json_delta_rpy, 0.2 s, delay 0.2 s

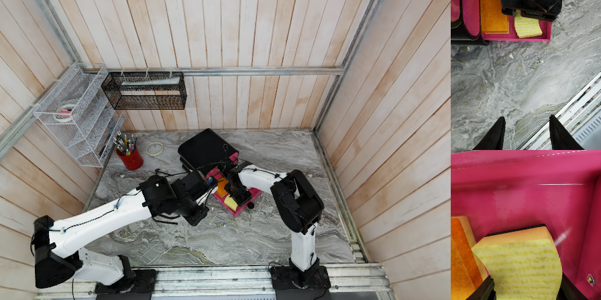R 309 -101 30, 14 0 -99, -79 -61 -11, 61. L 176 41 201, 25 -25 -93, -71 -70 0, 47. Camera -123 -49 880, 64 0 -77, -2 -100 -1

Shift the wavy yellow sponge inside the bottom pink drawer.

{"right": {"position": {"x": 0.5, "y": -0.4, "z": 0.4}, "rotation": {"roll": 0.1, "pitch": -0.1, "yaw": 0.0}, "grip": 0.63}}
